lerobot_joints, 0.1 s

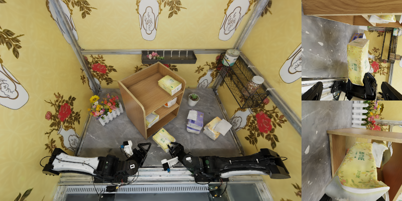R joints 86 49 17 8 43 -75, 135 -45 160, 73 62 -30, 20 22 95, 44. L joints -96 34 26 -26 -45 -116, 100 82 185, 65 -65 -40, 30 -27 92, 89. Camera -128 58 902, 63 0 -77, -1 -100 -1
{"right_j1.pos": 86.1, "right_j2.pos": 49.2, "right_j3.pos": 17.2, "right_j4.pos": 7.6, "right_j5.pos": 43.0, "right_j6.pos": -75.2, "right_grip.pos": 50, "left_j1.pos": -96.0, "left_j2.pos": 34.0, "left_j3.pos": 26.1, "left_j4.pos": -25.9, "left_j5.pos": -45.0, "left_j6.pos": -116.4, "left_grip.pos": 100}

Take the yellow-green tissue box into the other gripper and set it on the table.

{"right_j1.pos": 89.5, "right_j2.pos": 53.7, "right_j3.pos": 17.0, "right_j4.pos": 13.0, "right_j5.pos": 49.8, "right_j6.pos": -72.2, "right_grip.pos": 0, "left_j1.pos": -97.0, "left_j2.pos": 37.5, "left_j3.pos": 24.2, "left_j4.pos": -21.7, "left_j5.pos": -47.6, "left_j6.pos": -117.3, "left_grip.pos": 100}
